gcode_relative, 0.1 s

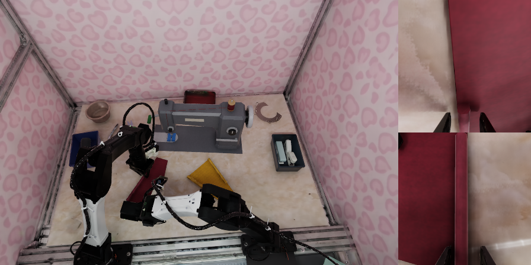R 176 114 16, 48 2 -88, -19 -97 -13, 29. L 311 175 23, -24 -2 -97, -51 -85 14, 29. Camera -137 -36 998, 55 -4 -83, -7 -100 0

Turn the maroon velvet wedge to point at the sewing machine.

T1 G91 G1 X-0.1 Y-0.2 Z0.3 A0.0 B0.2 C-0.1 S30.3
T2 G91 G1 X0.4 Y-0.2 Z-0.2 A0.0 B0.0 C0.0 S30.2
